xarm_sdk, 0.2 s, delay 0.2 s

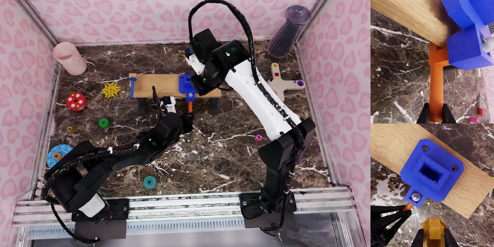R 383 -77 209, 24 15 -96, 52 -85 0, 23. L 327 -33 88, 67 -54 -50, -3 -70 72, 13. Camera 5 -2 879, 34 -1 -94, -4 -100 0
right.set_servo_cartesian([383.3, -77.5, 208.7, -179.9, -16.2, 31.4])
right.set_gripper_position(215)
left.set_servo_cartesian([326.9, -33.5, 87.6, 125.1, -28.9, 32.1])
left.set_gripper_position(124)

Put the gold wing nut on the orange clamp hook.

right.set_servo_cartesian([387.0, -50.1, 195.3, -179.8, -14.7, 32.4])
right.set_gripper_position(103)
left.set_gripper_position(0)
